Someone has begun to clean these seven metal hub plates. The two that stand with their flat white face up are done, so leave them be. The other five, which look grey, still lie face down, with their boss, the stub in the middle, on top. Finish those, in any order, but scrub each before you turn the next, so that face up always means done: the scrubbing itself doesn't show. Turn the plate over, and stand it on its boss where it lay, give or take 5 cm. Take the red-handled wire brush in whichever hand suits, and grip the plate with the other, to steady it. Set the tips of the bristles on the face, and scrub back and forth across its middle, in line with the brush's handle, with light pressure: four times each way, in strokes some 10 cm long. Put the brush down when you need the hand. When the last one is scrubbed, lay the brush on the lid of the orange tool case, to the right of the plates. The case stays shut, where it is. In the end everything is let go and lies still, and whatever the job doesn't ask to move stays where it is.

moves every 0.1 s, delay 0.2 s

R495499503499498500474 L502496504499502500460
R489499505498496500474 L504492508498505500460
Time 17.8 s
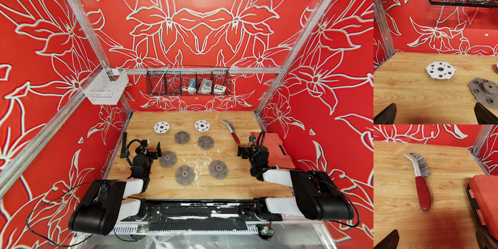C550 R597682354511546588599489493093 L444666351496517599600499505093

R476497512495490500485 L509481519497510499461
R465493520494485499500 L514471527497515498481
R468492520495486499500 L515477523496515499490
R465497517493486499500 L518483521493518499500
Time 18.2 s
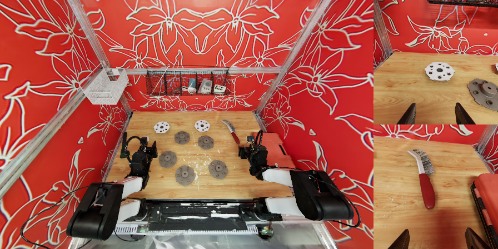C550 R593682355508549587599488498067 L444663355499518598600498501040

R462503513490485499500 L520487520491520500500
R459503514490484499500 L519482522492520500500
R456501514491484499500 L520480523492520500500
R455502512491485499500 L521485521491520499500
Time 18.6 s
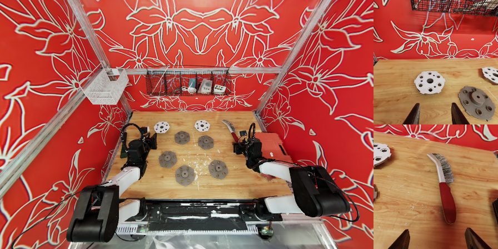C550 R583680361496554584598488513067 L448654363513521597599496487035

R452503511491485499500 L521487521490520499500
R466502507493489500500 L516493513492516499500
R467502507493489500500 L516491512493516500500
R464502507493489499500 L516489513493517499500
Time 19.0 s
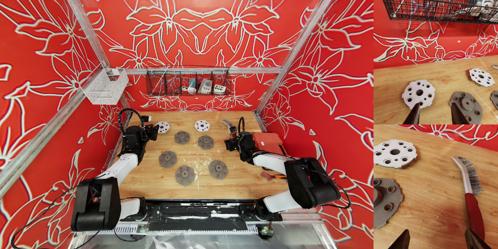C550 R570680366484561578595488528067 L452646372530526592596494471034

R454501511493487499500 L517482520493518499500
R463500508495489499500 L513485514495515499500
R464501505494490499500 L513490508495515499500
R463503504494490499500 L514496504494516499500
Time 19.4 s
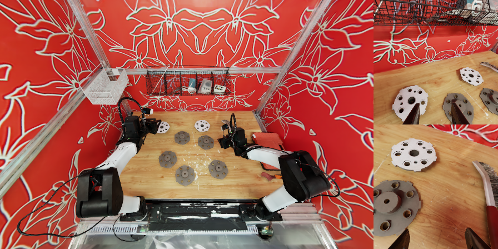C550 R559680369477565572592489539067 L456641379542531585591490459034

R454502506493488499500 L515494508493518499500
R463501504495490499500 L512494505495515499500
R464501504495490499500 L511496500495516499500
R463503503494490499500 L512501496495517499500
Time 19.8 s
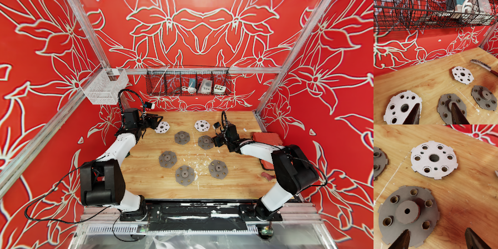C550 R547680371471569566587490548067 L459638382553534577584487448034

R454503505493488499500 L512501497494518498500
R463502502494490499500 L511502496495515498500
R463503500494490499500 L511502494495516498500
R462505499493490498500 L511501494495517498500
